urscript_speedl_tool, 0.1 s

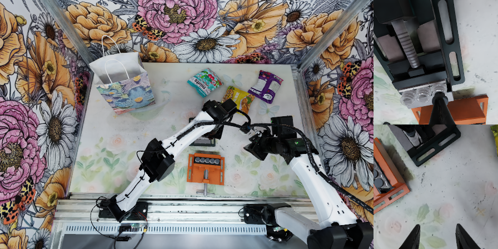R 266 778 205, -37 89 27, 61 1 79, 42. L 104 834 262, 0 100 0, 96 0 -29, 0. Camera 912, 1 94 35, 100 -1 0

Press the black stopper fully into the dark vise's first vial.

speedl(in_tool([0.000, 0.000, 0.000, 0.00, 0.00, 0.00]), a=5) # right
rq_move(139) # right
speedl(in_tool([0.000, 0.000, 0.057, 0.00, 0.00, 0.00]), a=5) # left
rq_move(255) # left
